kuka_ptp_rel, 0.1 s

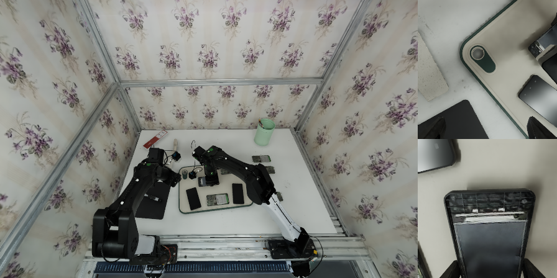R joints 45 142 127 -74 0 -50, 337 42 40, 2 0 -100, 100 9 2, 57. L joints -4 81 57 -41 15 28, 322 236 127, 39 -28 -88, -58 -81 0, 78. Camera -123 60 899, 67 -2 -75, -4 -100 -1

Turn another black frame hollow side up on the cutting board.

R: PTP_REL {A1 0.03, A2 0.13, A3 -0.33, A4 0.36, A5 0.00, A6 0.03}
R: GRIP(51.3)
L: GRIP(77.9)
